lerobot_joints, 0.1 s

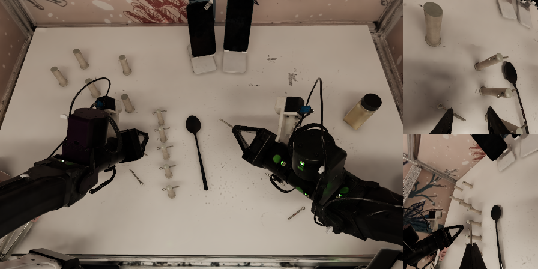R joints 42 76 25 34 0 58, 283 -42 164, 70 65 -30, 17 -57 -81, 3. L joints -14 80 25 10 10 -26, 315 193 58, 62 -34 -71, -2 -91 42, 40. Camera 9 30 700, 44 1 -90, 1 -100 -1
{"right_j1.pos": 42.2, "right_j2.pos": 75.9, "right_j3.pos": 24.5, "right_j4.pos": 34.3, "right_j5.pos": -0.1, "right_j6.pos": 57.6, "right_grip.pos": 3, "left_j1.pos": -14.2, "left_j2.pos": 79.7, "left_j3.pos": 25.1, "left_j4.pos": 9.8, "left_j5.pos": 10.4, "left_j6.pos": -26.5, "left_grip.pos": 43}

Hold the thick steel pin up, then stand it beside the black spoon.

{"right_j1.pos": 42.2, "right_j2.pos": 75.9, "right_j3.pos": 24.5, "right_j4.pos": 34.3, "right_j5.pos": -0.1, "right_j6.pos": 57.6, "right_grip.pos": 0, "left_j1.pos": -10.8, "left_j2.pos": 81.2, "left_j3.pos": 18.6, "left_j4.pos": 29.9, "left_j5.pos": 3.4, "left_j6.pos": -8.9, "left_grip.pos": 44}
